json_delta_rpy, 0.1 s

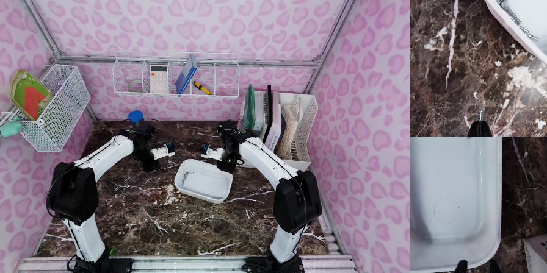R 345 -131 138, 17 19 -97, 93 -35 10, 18. L 364 148 100, 9 -25 -96, -90 -43 3, 3. Camera -107 -46 876, 64 -1 -77, -1 -100 1

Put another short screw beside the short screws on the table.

{"right": {"position": {"x": 1.1, "y": 6.6, "z": -1.0}, "rotation": {"roll": -0.1, "pitch": -0.3, "yaw": 1.1}}, "left": {"position": {"x": 1.9, "y": 7.4, "z": -2.8}, "rotation": {"roll": 0.0, "pitch": 0.2, "yaw": 1.0}, "grip": 0.00}}
